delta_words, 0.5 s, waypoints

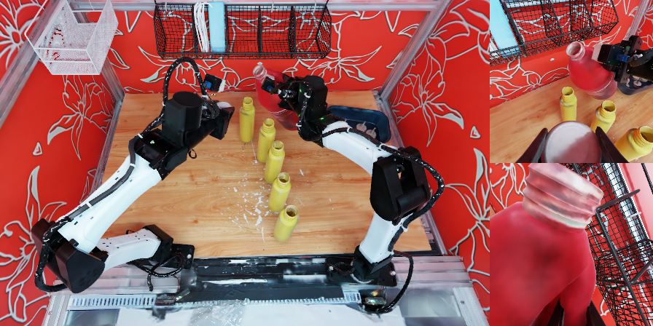R 133 596 665, -30 17 94, 44 -85 29, 15. L -49 539 494, 45 33 83, 88 1 -48, 46. Camera 871, 1 86 51, 100 -1 0

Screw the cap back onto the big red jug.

R right 57 up 49 near 36 tipnear 3 ccw 6 tipleft 21 close 15 L right 0 close 6
